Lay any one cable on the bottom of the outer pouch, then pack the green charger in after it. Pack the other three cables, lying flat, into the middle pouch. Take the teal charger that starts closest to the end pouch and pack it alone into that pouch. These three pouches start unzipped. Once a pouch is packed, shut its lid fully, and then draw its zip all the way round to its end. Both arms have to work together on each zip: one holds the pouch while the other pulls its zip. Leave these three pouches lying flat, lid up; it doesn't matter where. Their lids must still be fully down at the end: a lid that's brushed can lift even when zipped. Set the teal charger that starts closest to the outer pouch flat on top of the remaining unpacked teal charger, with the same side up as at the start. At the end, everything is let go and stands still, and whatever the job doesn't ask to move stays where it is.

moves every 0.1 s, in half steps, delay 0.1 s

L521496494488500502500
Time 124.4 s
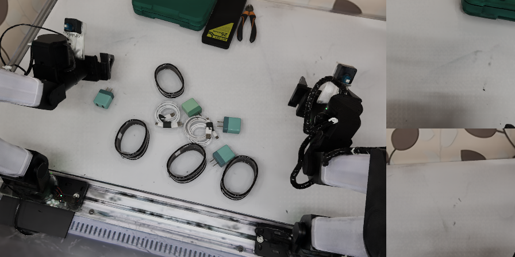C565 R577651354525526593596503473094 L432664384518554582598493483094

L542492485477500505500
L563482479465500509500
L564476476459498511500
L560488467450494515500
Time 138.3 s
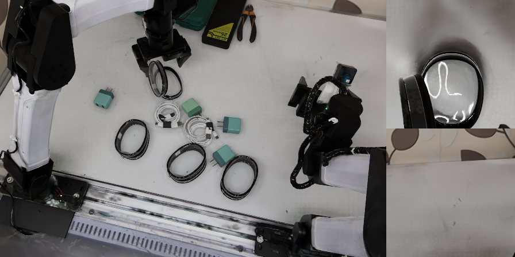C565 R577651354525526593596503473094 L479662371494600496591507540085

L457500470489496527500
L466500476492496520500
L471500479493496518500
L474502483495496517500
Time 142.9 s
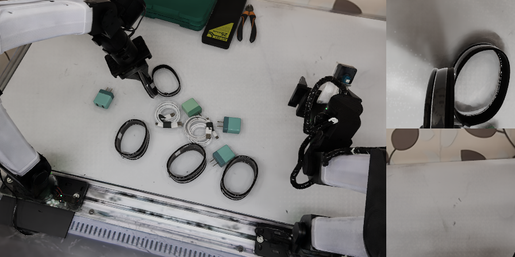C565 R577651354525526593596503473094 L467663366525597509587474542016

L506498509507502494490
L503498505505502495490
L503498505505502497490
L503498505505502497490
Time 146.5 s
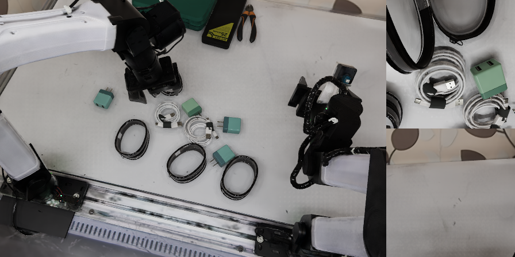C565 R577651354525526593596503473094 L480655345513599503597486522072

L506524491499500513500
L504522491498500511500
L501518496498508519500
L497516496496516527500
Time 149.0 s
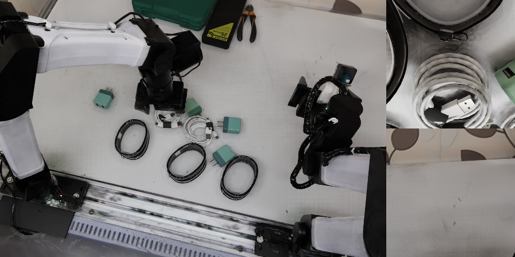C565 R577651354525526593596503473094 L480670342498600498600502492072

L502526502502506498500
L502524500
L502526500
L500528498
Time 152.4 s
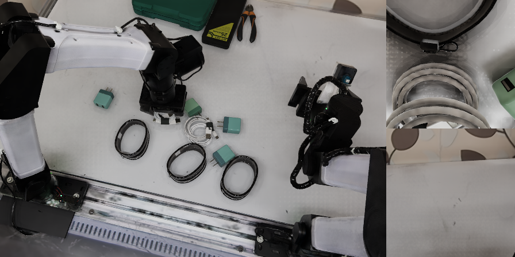C565 R577651354525526593596503473094 L482671343499600499599501489058

L484354512498508500490
L474396522495510505490
L465436536492512510490
L464474544492524510490
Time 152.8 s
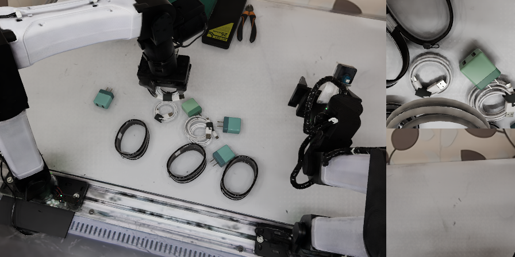C565 R577651354525526593596503473094 L484650349504600503599497485058

L469496549490538510490
L478510552492548510490
L483508555493554508490
L487504556495556505490
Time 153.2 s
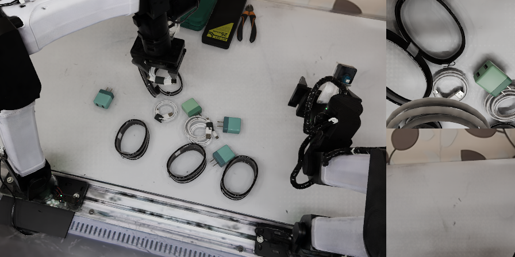C565 R577651354525526593596503473094 L481648359501600501595500468058

L489504553495554503490
L489504537495542503490
L489516525495534503490
L491524516495526503490
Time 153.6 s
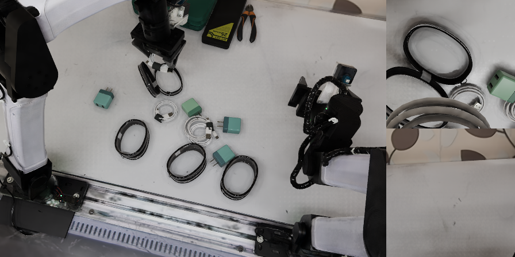C565 R577651354525526593596503473094 L480648367501600501586500450058

L495528515496522503490
L495530517496518501490
L497528517498514500490
L497528517498512500490
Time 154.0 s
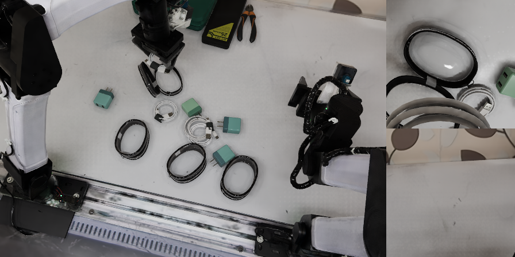C565 R577651354525526593596503473094 L479650369500600500580500440058

L497530515496510501490
L497532515496510501490
L497528513496508501490
L496522511498518500490
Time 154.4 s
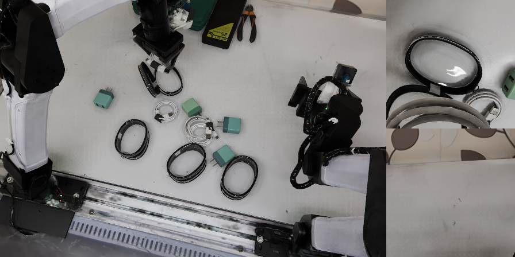C565 R577651354525526593596503473094 L479652370500600500577500436058

L497518507498530500490
L497516505496526501490
L496516503496516501490
L496514503496508501490
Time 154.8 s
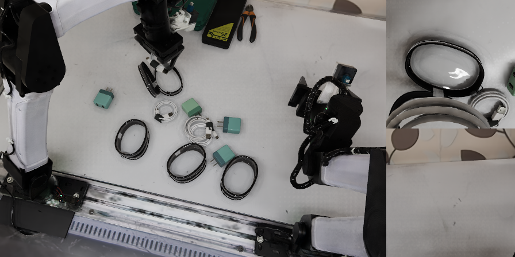C565 R577651354525526593596503473094 L479653371500600500569500427058

L496514503
L496514503
L496514503
L496514503
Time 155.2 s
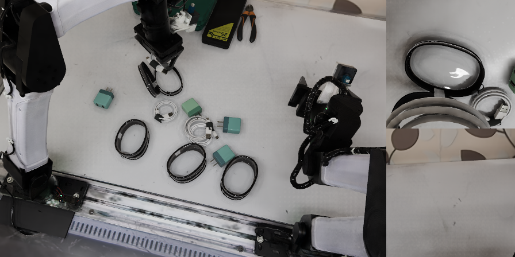C565 R577651354525526593596503473094 L479654371499600500567500426057

L498510500
L500504500
hold
hold
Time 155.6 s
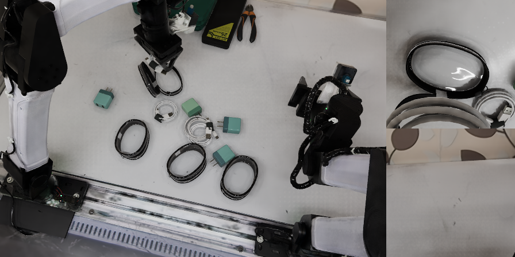C565 R577651354525526593596503473094 L479655372499600499568500426057

hold
L504518499500512500490
L506536499500524500490
L508556500500536500490
L513564501500542500490
L515562505502538498490
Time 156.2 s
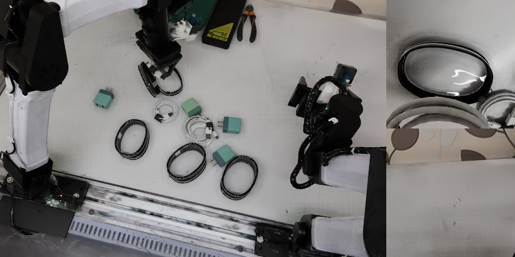C565 R577651354525526593596503473094 L478661371498600498560499420057

L516554507503532495490
L516544507505526495490
L516530507505518495490
L513524505503512495490
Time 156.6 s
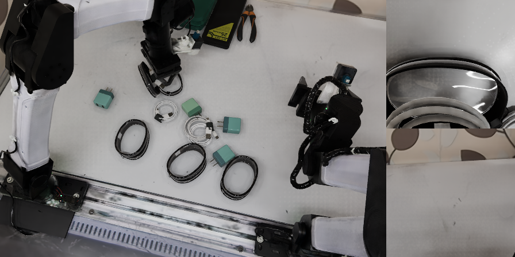C565 R577651354525526593596503473094 L478670371498600497548499412057

L511520504504508497490
L508520500502506498490
L508520498
L508514498
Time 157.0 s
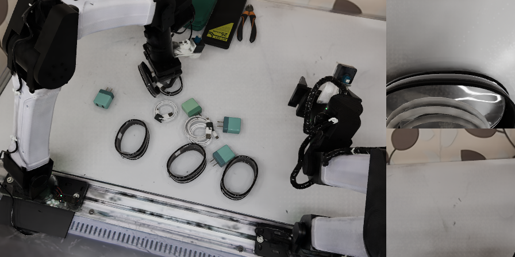C565 R577651354525526593596503473094 L479674372499600499544499410057

L508514498
L506514499
L505514497
L505512495
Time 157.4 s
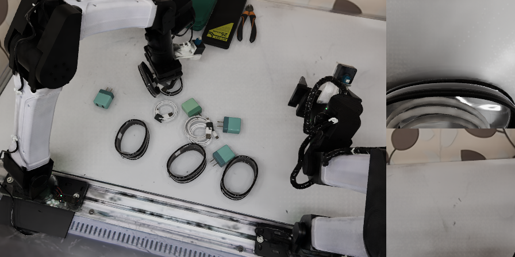C565 R577651354525526593596503473094 L479676372499600499544499410057

L505506495
L505502497
L505502497
L505502495
L505502495
L505502495
L504502497
L503502495
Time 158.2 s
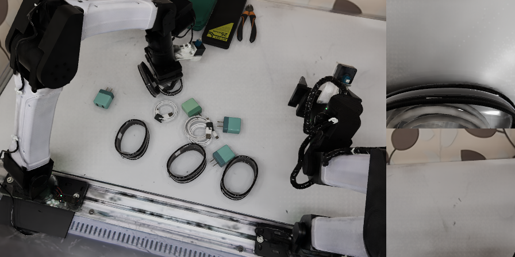C565 R577651354525526593596503473094 L480676372500600499544499410057

L501502496
hold
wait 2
L500502498500502500514
L500502498498502500507
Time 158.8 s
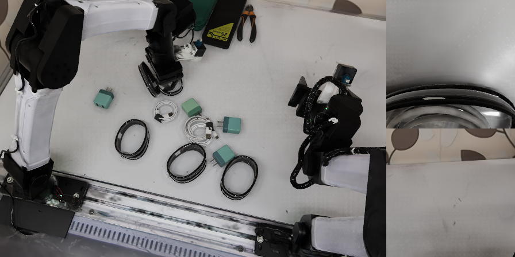C565 R577651354525526593596503473094 L480676372500600499543499410059

hold
L496502501
L496502501
L496502501
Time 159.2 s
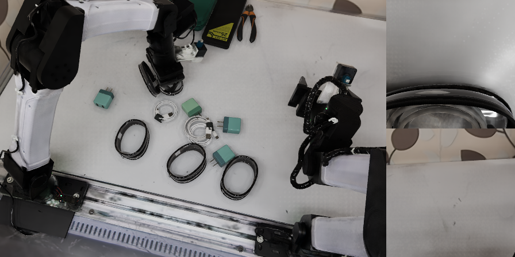C565 R577651354525526593596503473094 L480676372500600499542499409065

hold
L500474498
L501448496
L507426486500494500500
L517408484502490500500
L522408477504472499500
L527406472506458499500
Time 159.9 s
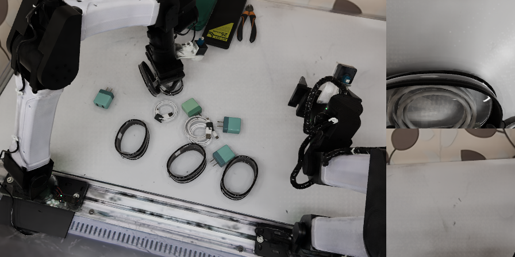C565 R577651354525526593596503473094 L481672370498600496544497410065

L524418470508446498500
L523424473509438496500
L522434477509436496500
L524440479511434496500
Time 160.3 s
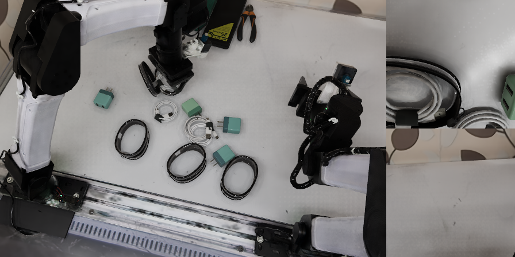C565 R577651354525526593596503473094 L485667364496600494561498421065

L525446481511432496500
L526446480513432495500
L527448482513432493500
L525448483513432493500
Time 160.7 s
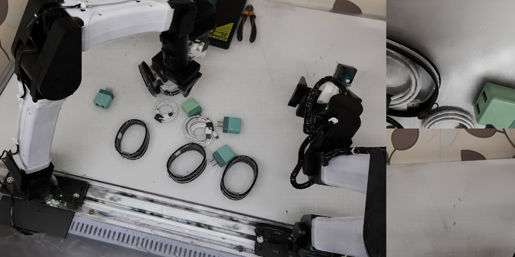C565 R577651354525526593596503473094 L489666358496600494583500444065

L525450481511432494500
L523454481511432496500
L522456479511432496500
L522456479511432496500
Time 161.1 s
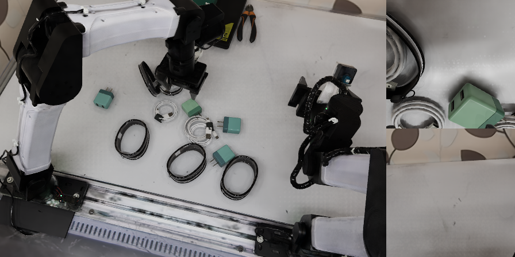C565 R577651354525526593596503473094 L493665354497600494595501470065

L516456488511448496500
L514456491511452496500
L513456493511456494500
L513456493511456494500
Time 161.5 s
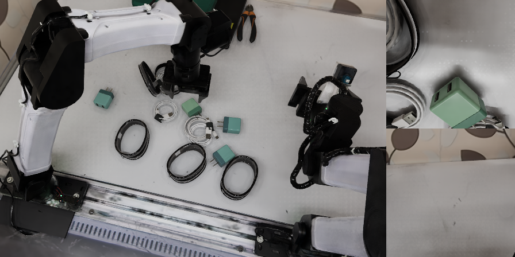C565 R577651354525526593596503473094 L495665351497600494599503489065

L511456496511466494500
L511456496511468494500
L511456496511468494500
L513456495511466494500
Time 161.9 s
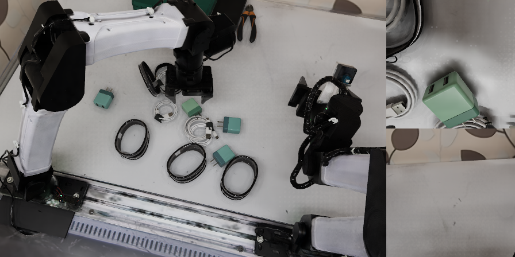C565 R577651354525526593596503473094 L497665348496600494600504505065

L513454495511466494500
L510456500511458494500
L507454505511448494500
L506456507511458494500
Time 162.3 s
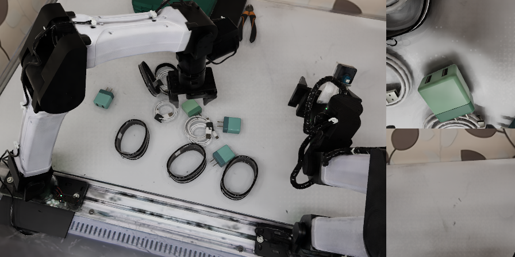C565 R577651354525526593596503473094 L498665347496600494598505519065

L504456509511470494500
L504456509511482494500
L504454509511488494500
L504456509511492494500
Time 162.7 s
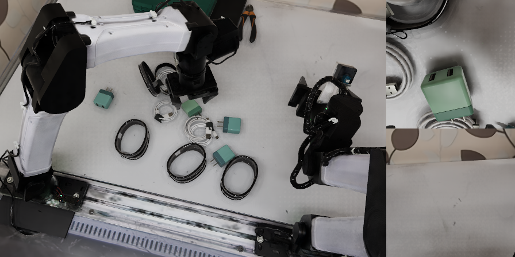C565 R577651354525526593596503473094 L498665346496600494595505531065

L506454509511494494500
L504458507509496494500
L502468508507498496500
L497486505
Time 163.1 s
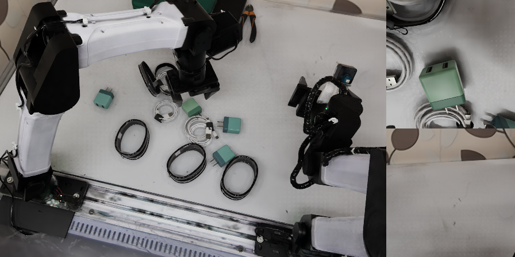C565 R577651354525526593596503473094 L499659347501600498594500534065

L495502503
L496506501
L498506500
L500506500
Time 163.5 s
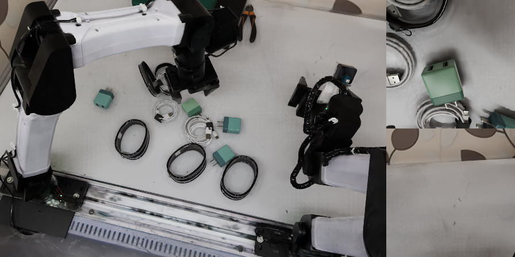C565 R577651354525526593596503473094 L498659348500600499594501534065

L500506500
L502506500
L502506500
L502506500
L502506500
L502506500
L500520502500486500500
L499536504500472500500
L497554505500462500500
L495564505500460502500
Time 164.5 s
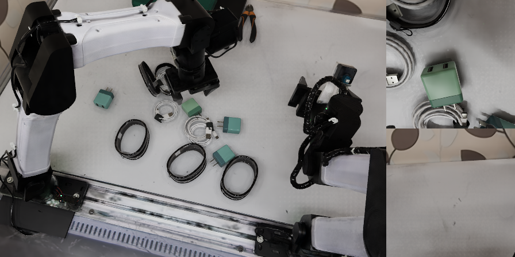C565 R577651354525526593596503473094 L498661347500600499591501541065

L497558507500466502500
L500552508502476500500
L500544508502482500500
L499540506500488500500
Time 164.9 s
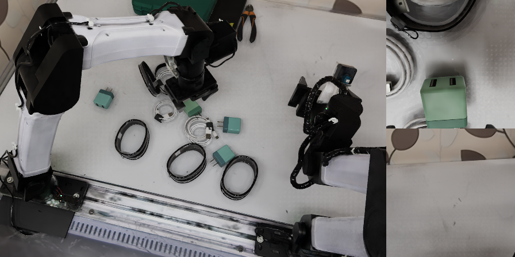C565 R577651354525526593596503473094 L498668347499600499585501552065

L499536506500490500500
L497532505500492500500
L494532501500494502500
L494532501
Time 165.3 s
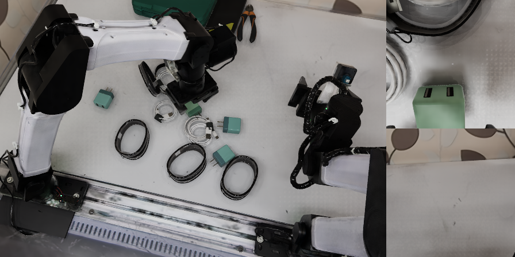C565 R577651354525526593596503473094 L499671348500600499584500555064

L494536501
L492532502
L492526502
L492520502
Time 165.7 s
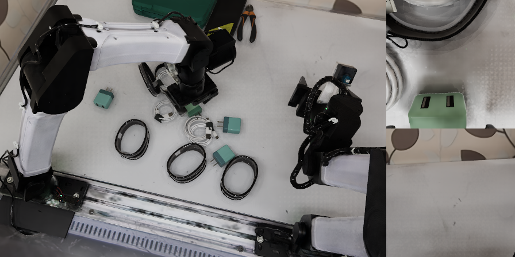C565 R577651354525526593596503473094 L499673348500600500584500555064

L492516502
L492514500
L496510499
L498504500
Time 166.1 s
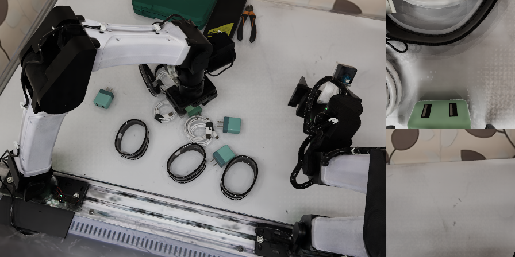C565 R577651354525526593596503473094 L498675348499600499583501556064

L498502500
hold
hold
L498500500498500500466
L498500500498500500466
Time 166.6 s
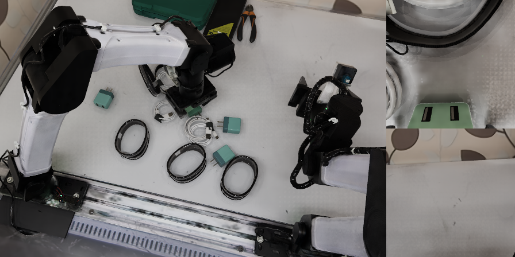C565 R577651354525526593596503473094 L498675348499600500583501556049

L500498500498500500482
L500500500498500500493
L500500500498500500493
L500500500498500500493
L496478503
L495458505
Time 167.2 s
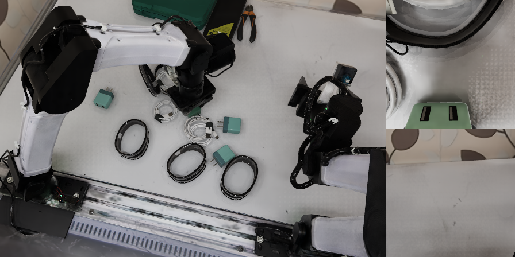C565 R577651354525526593596503473094 L498675348499600499583501556038

L481434526
L470416543
L459418556
L453426557
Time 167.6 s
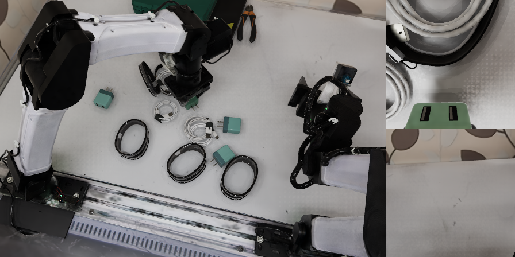C565 R577651354525526593596503473094 L494668356498600499581502559038

L456436546500506498490
L474450524502508498490
L481454516501510496490
L485458515501510496490
